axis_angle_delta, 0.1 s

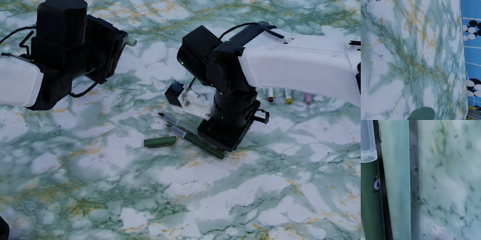R 252 -37 13, 0 0 -100, 90 -44 0, 22. L 402 167 90, 78 -33 -52, 46 -25 85, 17. Camera -109 9 707, 49 5 -87, 10 -100 0

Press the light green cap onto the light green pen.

right position: 0.8 2.2 0.2; rotation: 0.40 0.05 0.92 0.2; gripper: 2.3
left position: 0.0 0.0 0.0; gripper: 0.0
